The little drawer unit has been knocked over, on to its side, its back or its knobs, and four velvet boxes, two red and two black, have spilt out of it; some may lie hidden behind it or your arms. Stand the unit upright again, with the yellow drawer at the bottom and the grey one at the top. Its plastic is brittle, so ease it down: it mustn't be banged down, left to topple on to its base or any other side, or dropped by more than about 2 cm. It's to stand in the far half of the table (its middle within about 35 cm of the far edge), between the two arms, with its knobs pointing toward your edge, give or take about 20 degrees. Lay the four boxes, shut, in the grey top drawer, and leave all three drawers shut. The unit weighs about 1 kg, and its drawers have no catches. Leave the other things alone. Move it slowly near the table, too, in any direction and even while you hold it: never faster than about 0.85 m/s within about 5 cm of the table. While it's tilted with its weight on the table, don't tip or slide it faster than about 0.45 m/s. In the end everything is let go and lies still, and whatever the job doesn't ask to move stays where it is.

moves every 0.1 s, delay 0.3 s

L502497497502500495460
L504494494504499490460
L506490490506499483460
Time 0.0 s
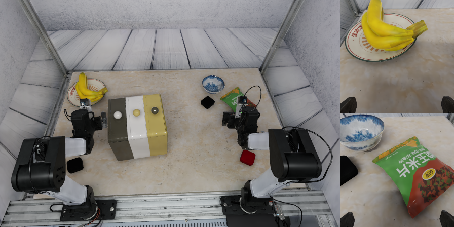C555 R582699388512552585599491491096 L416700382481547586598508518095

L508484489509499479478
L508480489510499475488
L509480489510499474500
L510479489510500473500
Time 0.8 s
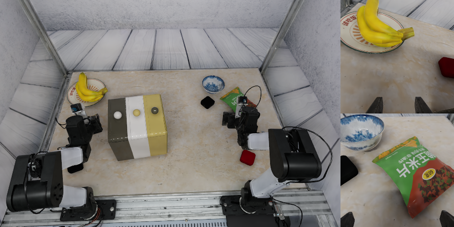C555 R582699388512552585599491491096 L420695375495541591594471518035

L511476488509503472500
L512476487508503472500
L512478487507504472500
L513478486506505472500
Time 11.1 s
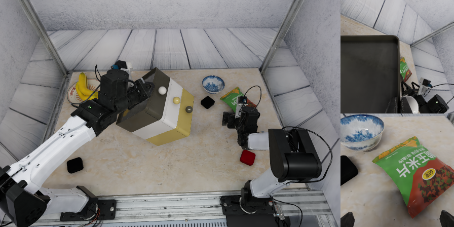C555 R582699388512552585599491491096 L490638372556540573570430486003

L522468510520533500498
L521473506518533500498
L519478501516533500498
L517482498514532500498
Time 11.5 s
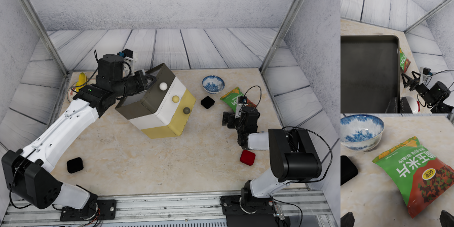C555 R582699388512552585599491491096 L492637379570541558567433466003

L515485494513532499498
L514487491512531498498
L514489485512531498498
L515490480512531498498
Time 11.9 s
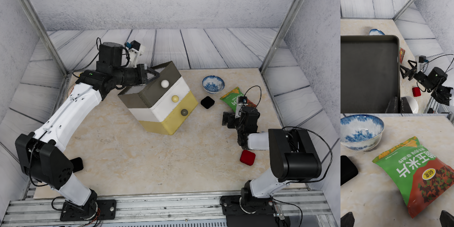C555 R582699388512552585599491491096 L495637382580543541559437450003

L519493470514530499498
L522496462516528500498
L525502454518524501498
L529505450519520501498
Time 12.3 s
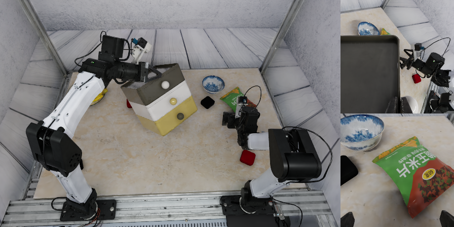C555 R582699388512552585599491491096 L497638381585546526551442437003

L524501457517516499498
L519499459518511499498
L517496464521507499498
L512492475522505498498
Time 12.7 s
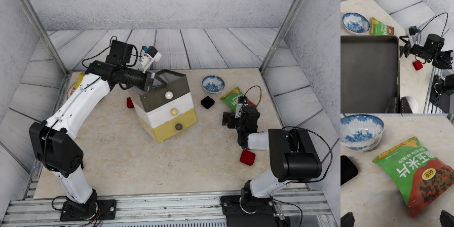C555 R582699388512552585599491491096 L504645370584551516545449426003

L514495476523503499498
L520499474524503500498
L518499480522503499498
L518502480522502500498
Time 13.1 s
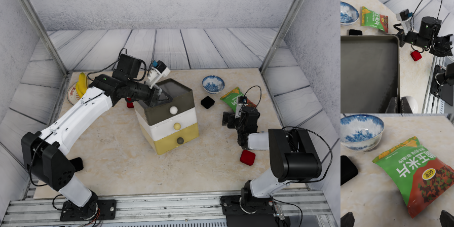C555 R582699388512552585599491491096 L507648360582554517545457422003

L518506481522500501498
L516512480523499502498
L515516482522499504498
L511518487518500504498
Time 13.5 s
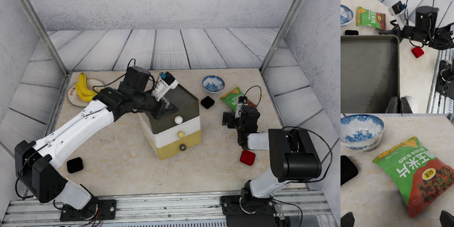C555 R582699388512552585599491491096 L512651351580556523545470416003

L508521491516500504498
L505524493513500505498
L502528493511500507498
L501530494511500507498
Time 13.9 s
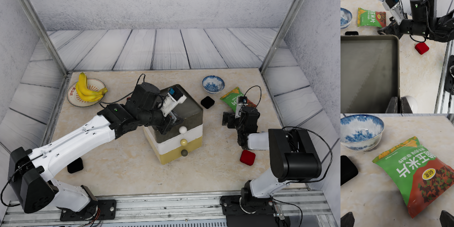C555 R582699388512552585599491491096 L516656343576557529547483413003

L500532493511500508498
L500533493511500508498
L500532494510500508498
L499529498508500507498
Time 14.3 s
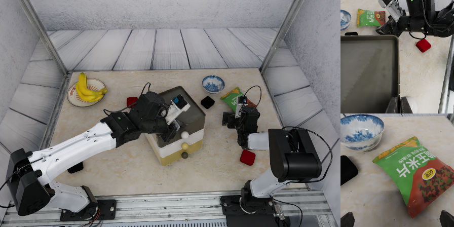C555 R582699388512552585599491491096 L518659339575557533546490412003

L497526501506499506498
L496524503505500506498
L496523502504500505498
L495523502504500505532
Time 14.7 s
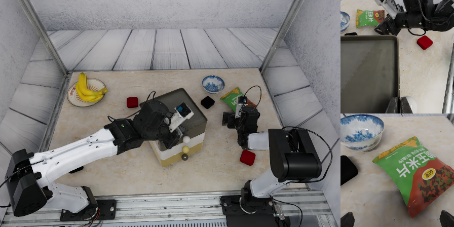C555 R582699388512552585599491491096 L520661337574558535546495411003

L496523502504500505532
L494524501502500506521
L491536496497500511500
L491538494494500512500
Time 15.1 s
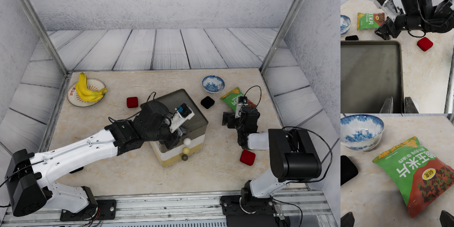C555 R582699388512552585599491491096 L521658338576551539546500411034

L493530494494500510500
L491511494494500508500
L488493493495500506500
R495499489499499499500 L478482491495500506500
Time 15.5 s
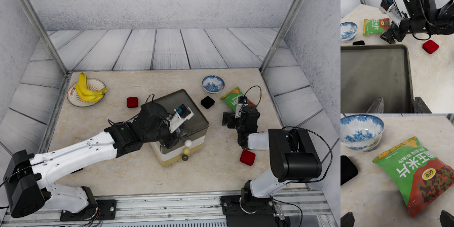C555 R582699388512552585599491491096 L520662339574554541546503412034

R490498479498499499500 L471471489496501504500
R490498475497499499500 L472468491
R486496470497499498500 L467473501498502500540
R485500465495499497500 L464485509498504501540
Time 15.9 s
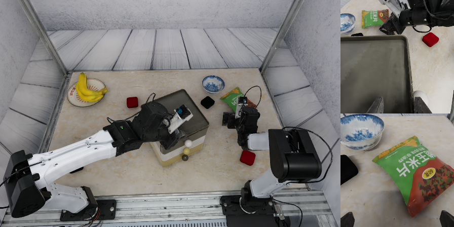C555 R582699387512552584599491492096 L517661337571559539546503411034

R484503460493500497500 L462494514497505502531
R485504459492500498500 L463495514497507502511
R487506458492501498500 L466493512498509500506
R488509456490502497500 L468490512499510499500
